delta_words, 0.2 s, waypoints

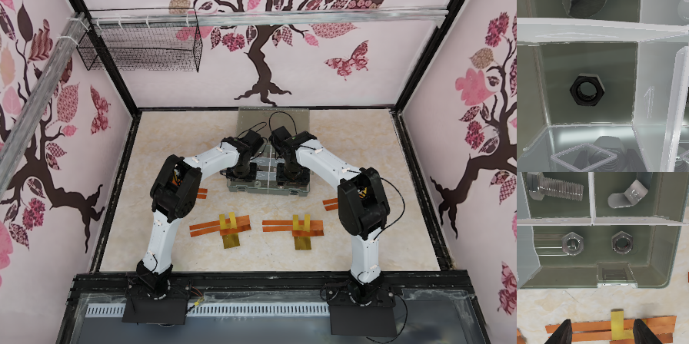R 95 892 506, 2 100 7, 100 -1 -9, 43. L -73 964 571, 0 98 18, 100 1 -9, 26. Camera 995, -2 85 53, 100 2 0

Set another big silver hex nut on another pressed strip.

R left 18 down 3 away 2 tipaway 0 open 1 L left 1 up 67 near 1 tipaway 0 close 10
